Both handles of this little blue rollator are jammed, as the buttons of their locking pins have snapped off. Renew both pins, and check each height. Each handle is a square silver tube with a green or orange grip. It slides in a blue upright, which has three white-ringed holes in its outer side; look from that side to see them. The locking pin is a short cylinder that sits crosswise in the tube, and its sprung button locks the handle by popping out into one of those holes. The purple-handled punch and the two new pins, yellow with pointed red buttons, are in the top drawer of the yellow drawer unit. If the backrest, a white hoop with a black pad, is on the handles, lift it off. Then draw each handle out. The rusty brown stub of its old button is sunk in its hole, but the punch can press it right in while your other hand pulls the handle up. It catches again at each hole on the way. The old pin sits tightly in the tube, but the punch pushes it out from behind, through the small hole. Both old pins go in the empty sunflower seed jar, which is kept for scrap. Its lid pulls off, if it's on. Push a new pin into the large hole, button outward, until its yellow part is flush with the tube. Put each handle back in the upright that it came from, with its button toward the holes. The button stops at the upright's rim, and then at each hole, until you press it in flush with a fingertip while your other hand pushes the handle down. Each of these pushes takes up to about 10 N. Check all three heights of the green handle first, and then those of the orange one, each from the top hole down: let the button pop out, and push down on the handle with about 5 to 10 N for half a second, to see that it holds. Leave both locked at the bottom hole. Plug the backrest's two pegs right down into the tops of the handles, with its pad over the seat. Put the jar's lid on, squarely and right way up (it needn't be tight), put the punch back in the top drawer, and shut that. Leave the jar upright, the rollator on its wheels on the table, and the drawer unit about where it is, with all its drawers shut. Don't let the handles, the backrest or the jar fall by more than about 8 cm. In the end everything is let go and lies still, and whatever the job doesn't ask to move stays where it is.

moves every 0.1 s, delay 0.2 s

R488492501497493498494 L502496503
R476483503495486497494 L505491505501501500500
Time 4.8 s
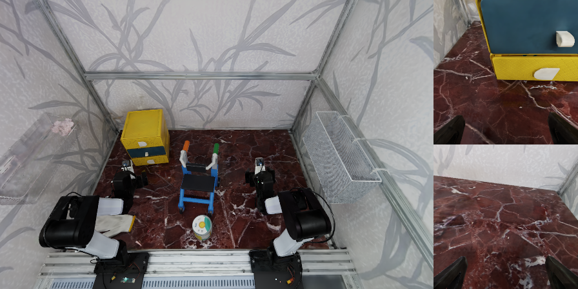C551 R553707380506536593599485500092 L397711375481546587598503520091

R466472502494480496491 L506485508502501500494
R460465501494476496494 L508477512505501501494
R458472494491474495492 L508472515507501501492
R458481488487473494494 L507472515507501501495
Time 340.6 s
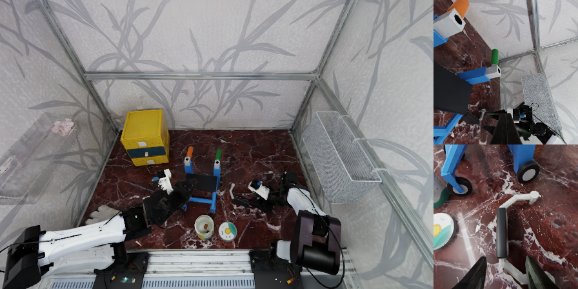C551 R542710340433569525541507591047 L480666340556517581534406495000

R496503485500499506500 L502484495
R494502486499499506500 L502484495
R493500488499498506500 L501484496
R492498489500498506500 L500485497
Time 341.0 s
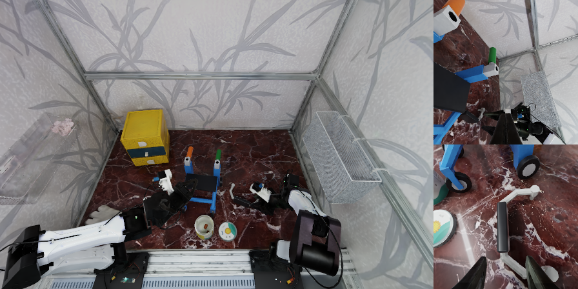C551 R543712339433569526543507590047 L481665339557516581535407494000

R492498489499498506500 L500486498
R491498489499498506500 L500486498
R491499489499498506500 L500486498
R493499490498499505500 L499488499
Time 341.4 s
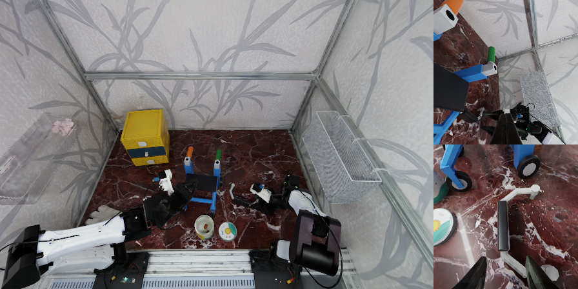C551 R543712338432568527542506591047 L481664339557516581535407493000

R495498493499499503500 L499494499
R497498497
R499499498 L500503500
hold
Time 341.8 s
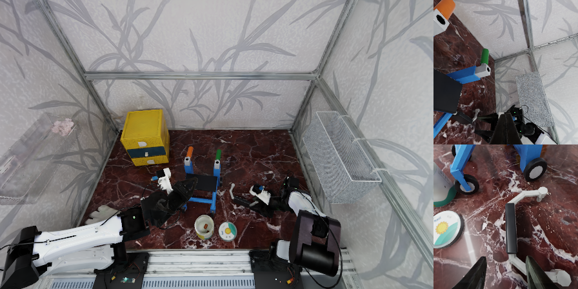C551 R541712336429566525540509591047 L481660338557514581533406492000

hold
hold
hold
hold
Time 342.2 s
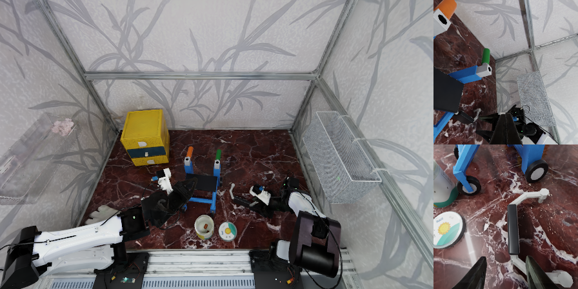C551 R541712336428565525540509591047 L481661338557514581534406492000

R497506510502502499500
R494511520504503499500
R491515523504502499500
R489517523503502499500
R488516518501502499500
R486515513
